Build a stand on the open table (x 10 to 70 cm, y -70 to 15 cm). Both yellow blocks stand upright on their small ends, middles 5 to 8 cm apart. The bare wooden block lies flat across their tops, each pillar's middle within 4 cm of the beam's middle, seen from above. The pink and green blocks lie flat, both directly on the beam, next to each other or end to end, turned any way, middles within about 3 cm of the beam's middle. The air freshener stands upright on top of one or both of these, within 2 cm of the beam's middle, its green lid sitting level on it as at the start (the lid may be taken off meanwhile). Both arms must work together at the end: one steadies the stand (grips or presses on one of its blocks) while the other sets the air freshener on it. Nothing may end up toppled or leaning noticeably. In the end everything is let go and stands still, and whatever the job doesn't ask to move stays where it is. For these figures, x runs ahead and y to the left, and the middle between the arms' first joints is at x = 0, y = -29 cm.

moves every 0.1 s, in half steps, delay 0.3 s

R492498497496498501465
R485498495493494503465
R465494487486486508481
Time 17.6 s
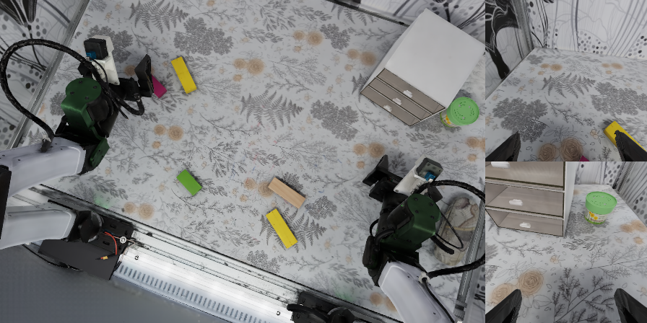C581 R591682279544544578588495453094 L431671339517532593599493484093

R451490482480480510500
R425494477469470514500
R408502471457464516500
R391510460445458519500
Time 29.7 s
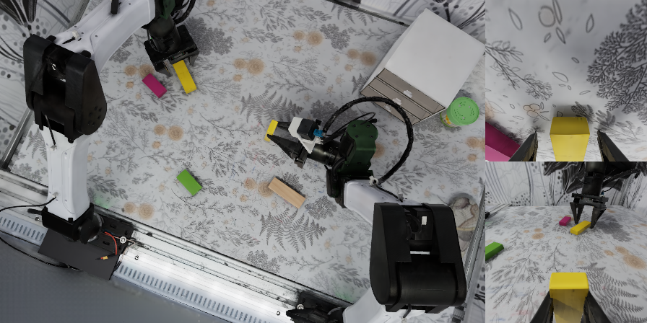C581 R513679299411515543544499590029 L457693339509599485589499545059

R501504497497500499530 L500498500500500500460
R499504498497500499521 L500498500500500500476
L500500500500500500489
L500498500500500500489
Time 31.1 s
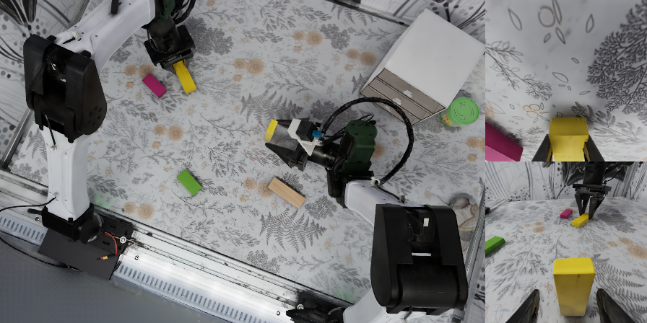C581 R514682297412520543544502590058 L457693339509599485589499545029

R535496440473510450500 L540380481573556511490
R526502417464512439500 L538384492586556506490
R520510396459512430500 L539394507592556501490
R510520381453514426500 L537404514597552495490
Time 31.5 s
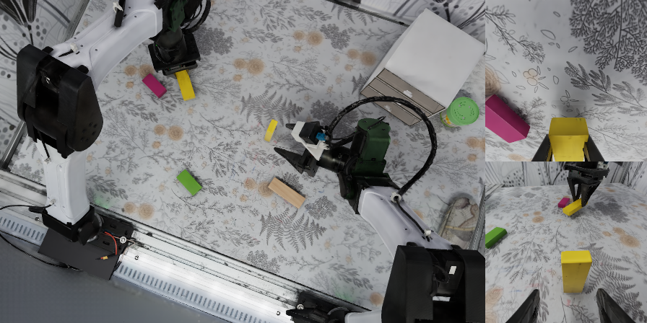C581 R519679293418536545548500588058 L460686332499600495596502528029

R504532370448514426500 L542402520599552490490
R511544382448518430500 L551396521600552481490
R519548399447520434500 L560384522603554472490
R525540431459520447500 L565378518600556464490
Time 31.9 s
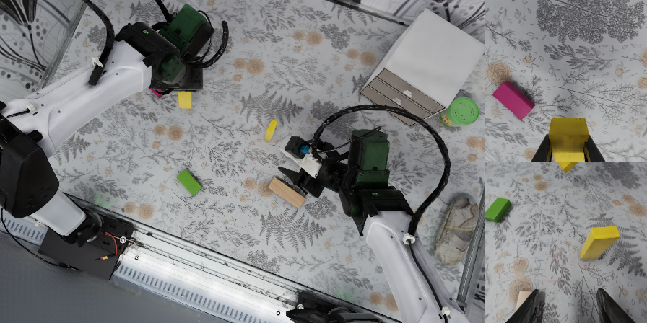C581 R520678280437566541552496585058 L463676325500595531600501497029

R526522460470518460500 L569372512597558457490
R520504490484516476500 L577366505592562450490
R513498499493512488500 L583362494586570446490
R505492502498508494500 L592362478574580442490
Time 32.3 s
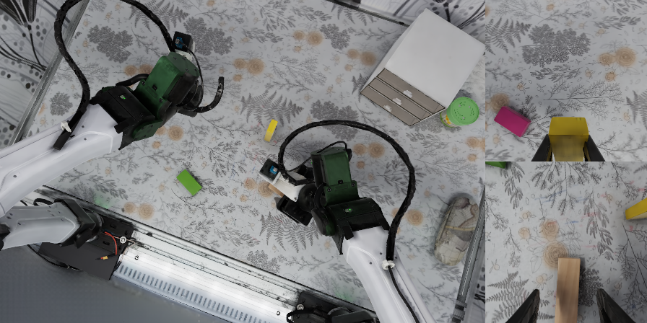C581 R521686264463590524554500584058 L466670322520577561595500468029

R500490504 L595362464565590441490
R495488504 L595374451552598446490
R493488505 L592386437542604452490
R494488507 L591416423532610460490
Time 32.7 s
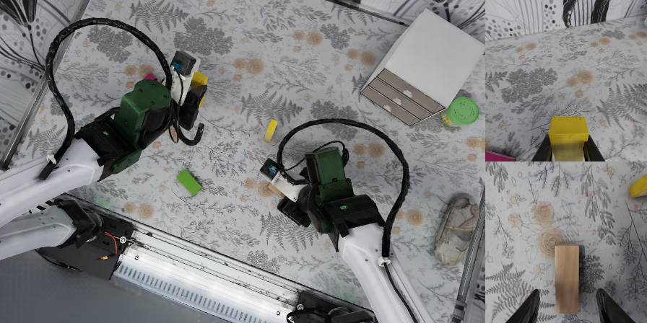C581 R524687263471593521558499581058 L475664320553552567580498439029

R494488507 L586454412525614469490
R498492505 L578490413521608471490
R498496501 L571502415523600466490
L552520433524578463490
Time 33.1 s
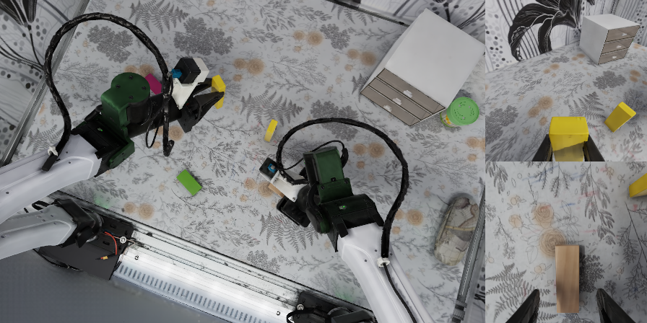C581 R523686263472593521559499581058 L486659315584535540546493411029

L537528450525560465490
L523508470528540466490
L514492482527528470490
L509464490528518472490
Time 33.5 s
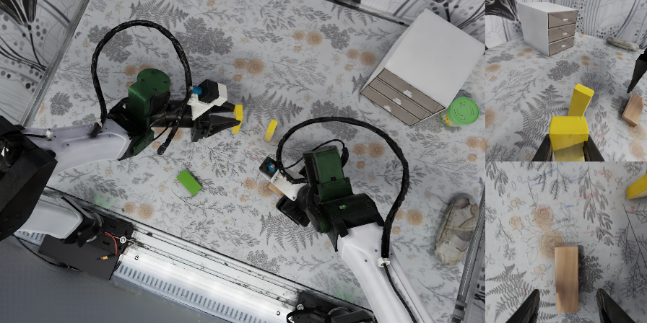C581 R523686264472593522560499580058 L497673305595530502506486401029

L506454493526514477490
L502454495521510481490
L500462496516508485490
L500464496514508486490
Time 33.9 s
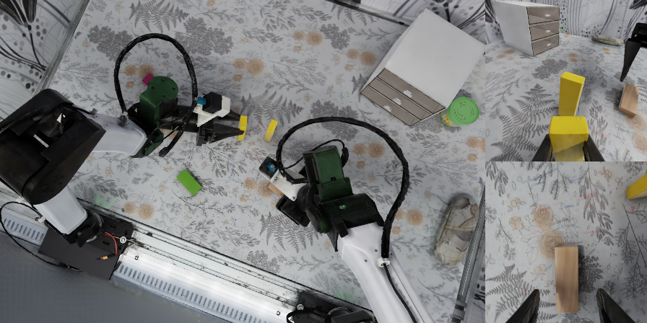C581 R523686264472593522559499580058 L499679303597524492495489401029

L500466496514508486490
L500470496513506489490
L499476498510504492490
L499484498507502495490
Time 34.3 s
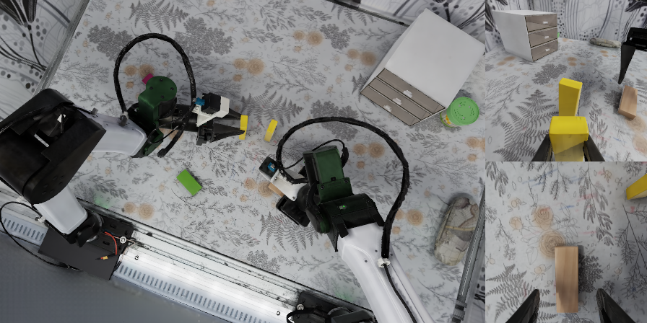C581 R523686264472593522559499580058 L500677302597521491493493401029

L500490500
L500492500
L500494500
L500494500
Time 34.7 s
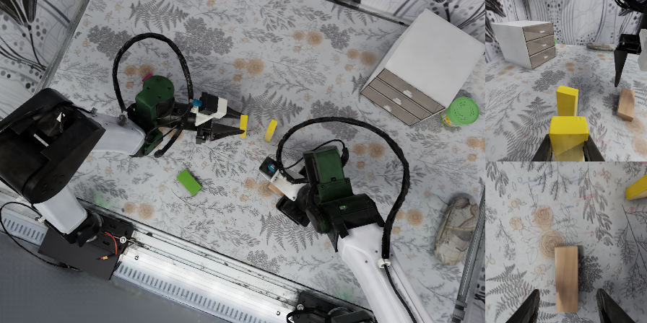C581 R523686264472593522559499580058 L500675302598518490490497401029

hold
hold
hold
L501504502
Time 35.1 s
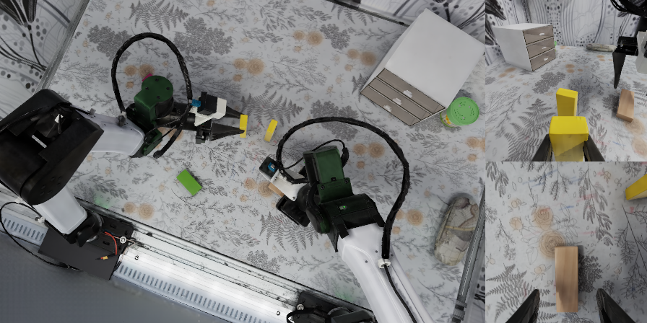C581 R523686264472593522559499580058 L500674302598517490490498401029

L501504502
L501504502
L501504502
L501504502
L501504502
R500516500 L503518501
R499530498 L503528501
R499534496 L503530501497500499490
R500544489 L503532501
R503548486493500498500 L503526501
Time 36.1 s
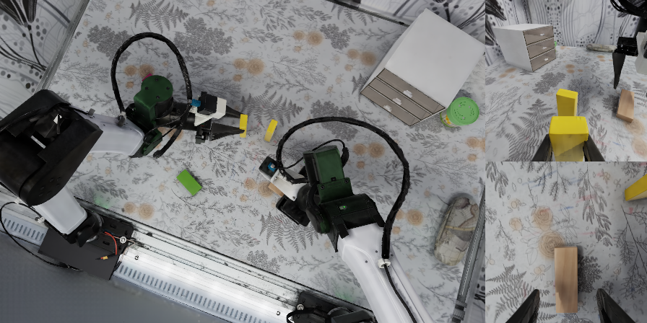C581 R523686264471593523559498580058 L500673302598517490490499401029

R503550486493500498500 L503518501
R504552483490500497500 L503516501
R504548483490500497500 L503516501
R504546483490500497500 L502516499
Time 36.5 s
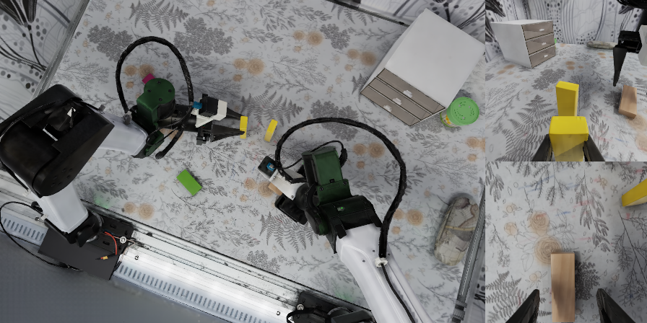C581 R522688265470592526559497581058 L500677302598517490490498401029

R504548483491500499500 L502518499
R506544481490500497500 L502516499
R506540481490500497500 L502516499
R504532481493500498500 L502514499
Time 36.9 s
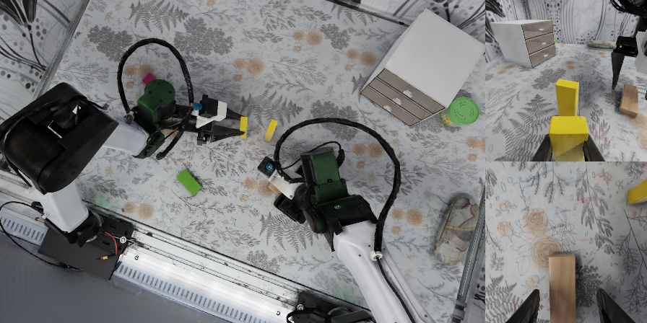C581 R522690266470592525559497581058 L500678302598517490490499401029

R506532481493500498500 L502512499
R505532479490500497500 L502512499
R506528481490500497500 L502512499
R504524483490500497500 L503510501
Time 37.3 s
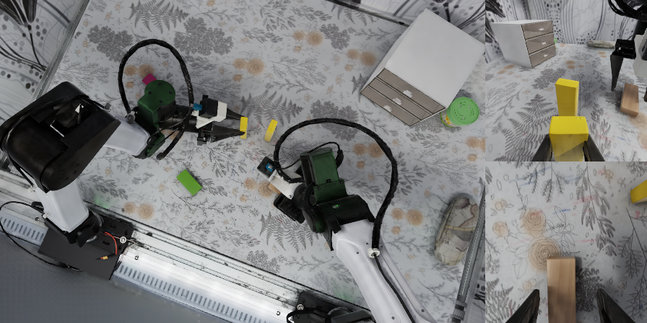C581 R522692266470592526559496581058 L500678302598516490490500401029

R504516488493500498500 L501506502
R503508492
R501504497
hold
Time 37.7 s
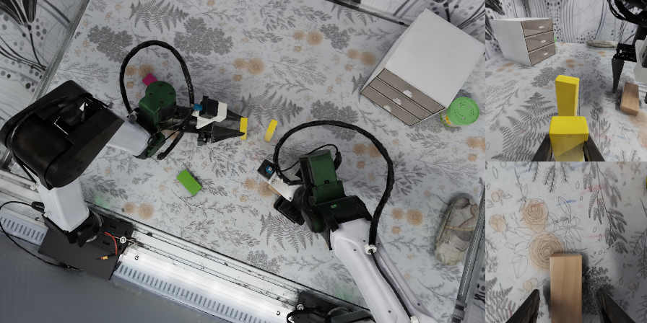C581 R523695264471593523559498581058 L500680302598517490490498401029

hold
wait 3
R502500499500500500460 L500502500499500503540
R502500499500500500460 L500502500499500503540
R502500499500500500477 L500502500501500502540
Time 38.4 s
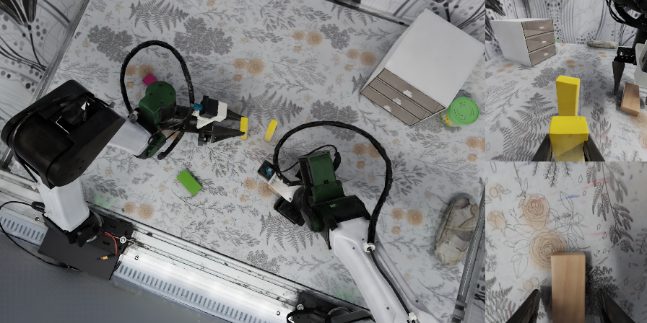C581 R523696263471593522559499581058 L500680302598516490490498401029

R500500500500500500489 L500496500502500499520
R499500498500500500489 L500494500504500499513
R499498498500500500489 L501494502
L501494502
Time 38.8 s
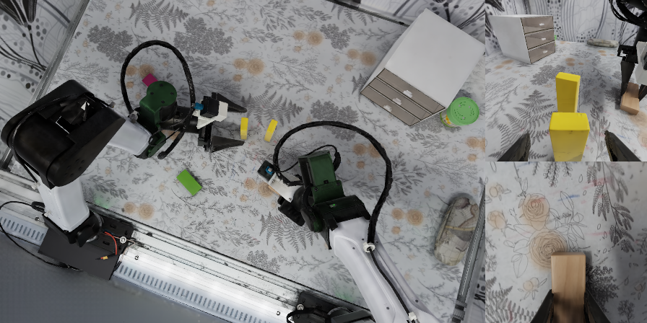C581 R523696263471593522559499581028 L500681302598517490490496401078

L500494500
L502494499
L500494500
L501494502
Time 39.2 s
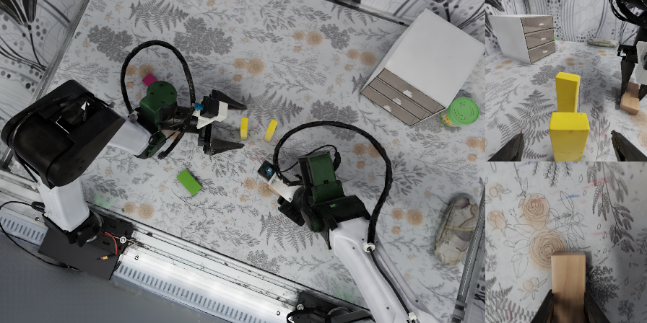C581 R523696263471593522559499581028 L500681302598517490490496401086

L494492502501496504500
L488492502501492508500
R500482500500498500490 L472488506500484517500
R500464500500494500490 L456494508499478526500
R497424508502488499490 L436504518495468538500
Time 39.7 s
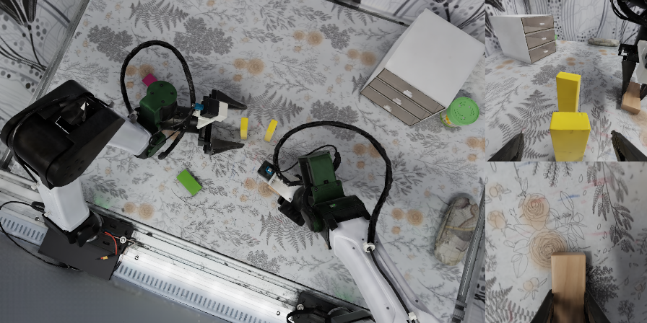C581 R523696263471593522559499581028 L500680303598518491491497400086

R491384521504482500490 L421514528492460548500
R477354552508470503490 L405530536486454559500
R468346563506462504490 L393544540480452565500
R455378579501454502490 L381556547471448571500
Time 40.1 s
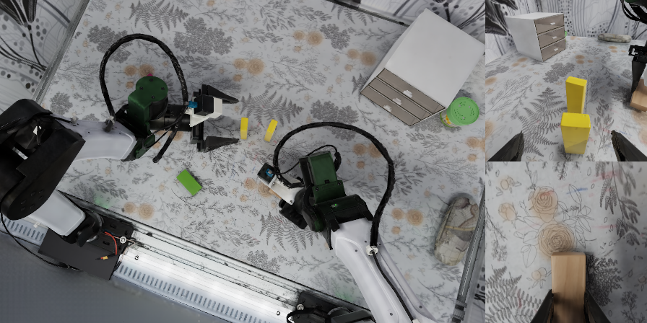C581 R523692262472594518557501582028 L494674305596527502502502400086

R450422587493450498490 L374556556467446572500
R445466591488450496490 L368552558462446570500
R446486593488452496490 L363550556460446569500
R450492577491456499490 L362550552456446566500
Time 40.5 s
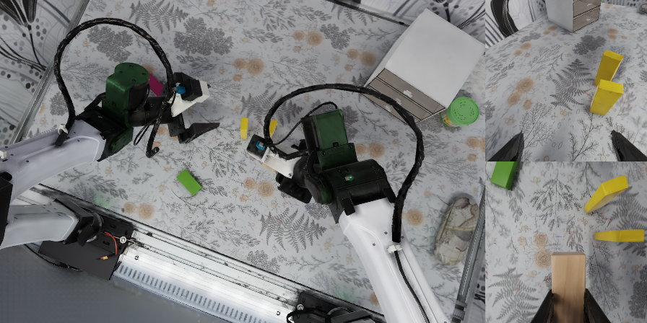C581 R517668277467592521542494591029 L479673314583551524526502404086

R454494560494462500490 L362550548453448563500
R469502531494472500490 L375560537450454555500
R477508517494478500490 L385562524450458549500
R484510502494486500490 L414558505458468537500
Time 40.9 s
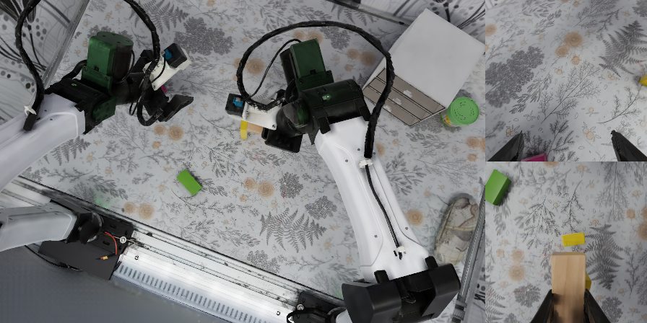C581 R509665295465593512522496597029 L460674327556575536552502415086

R487506499496490501490 L437550496468476527500
R489502498497494503490 L461536487476484516500
R490498502499494503490 L478526487482488509500
R488498502 L488516490487492505500
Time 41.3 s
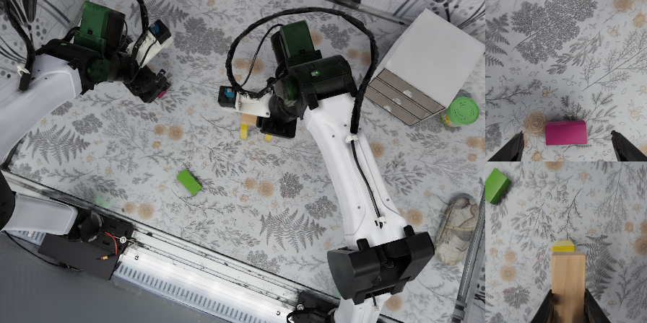C581 R507666299465594507514497599029 L446679334533589531567501425086

R489500504 L493512492490494502500
R491502504 L493512494492494501500
R494504500 L495514493492494501500
R496502501 L495512493492494501500
